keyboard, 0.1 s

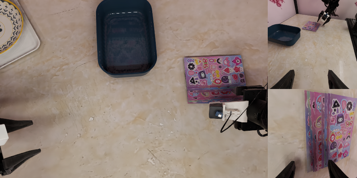R 275 722 181, -19 87 45, 0 -46 89, 57. L -227 591 69, 87 35 35, 38 -1 -93, 59. Camera 761, 0 96 29, 100 0 0

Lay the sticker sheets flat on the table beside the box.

R> r17 s5 i1 z7
